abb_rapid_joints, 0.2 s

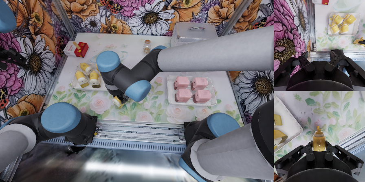R joints -127 -85 127 -132 -90 87, 150 119 87, -1 0 -100, -56 -83 0, 45. L joints -160 -130 124 -84 -90 20, 160 503 290, 0 0 -100, -1 -100 0, 85. Camera -120 10 689, 47 3 -88, 7 -100 0
T_ROB_R: MoveAbsJ [-127.0,-84.6,126.9,-131.9,-90.0,87.3], vmax, fine, tool0;
T_ROB_R: g_MoveTo 44.6;
T_ROB_L: MoveAbsJ [-160.2,-129.7,124.4,-84.5,-90.1,20.0], vmax, fine, tool0;
T_ROB_L: g_MoveTo 84.8;

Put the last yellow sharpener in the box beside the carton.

T_ROB_R: MoveAbsJ [-127.6,-86.6,121.9,-125.0,-90.0,83.4], vmax, fine, tool0;
T_ROB_R: g_MoveTo 4.2;
T_ROB_L: g_MoveTo 85.0;
